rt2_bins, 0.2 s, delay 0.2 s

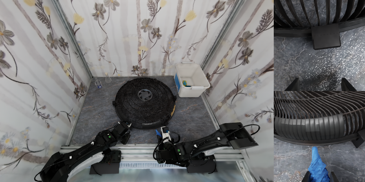R 105 -63 75, 78 26 -57, 22 -97 -14, 27. L 139 182 24, 38 -26 -89, -57 -82 0, 59. Camera -127 88 870, 62 0 -78, -3 -100 -2

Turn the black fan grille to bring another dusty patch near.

0 128 128 128 128 128 128 255 126 124 128 127 128 132 93
